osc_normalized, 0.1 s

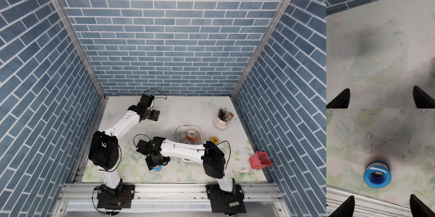R 136 71 75, 0 -2 -100, 41 -91 1, 77. L 439 125 157, 56 -19 -80, -31 -95 1, 92. Camera -115 50 901, 63 -1 -78, 0 -100 1

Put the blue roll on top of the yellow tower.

[0.000, 0.000, 0.000, 0.000, 0.000, 0.000, -0.65, 0.000, 0.000, 0.000, 0.000, 0.000, 0.000, -1.00]
